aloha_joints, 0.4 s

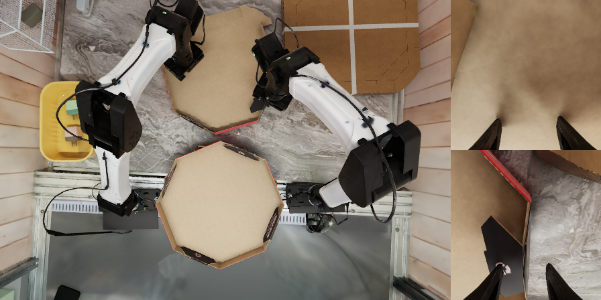R joints 27 109 78 -59 0 57, 307 -149 49, -1 0 -100, -50 -87 0, 49. L joints -25 137 116 -68 0 -71, 422 104 15, 1 1 -100, 72 -70 0, 58. Camera 139 -13 739, 2 0 -100, -3 -100 0
[-0.436, 2.400, 2.026, -1.192, -0.006, -1.243, 0.63, 0.469, 1.896, 1.358, -1.029, 0.008, 0.989, 0.52]

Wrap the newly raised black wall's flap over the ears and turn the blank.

[-0.444, 2.423, 2.012, -1.169, 0.002, -1.239, 0.64, 0.475, 1.932, 1.301, -0.937, 0.012, 1.006, 0.36]
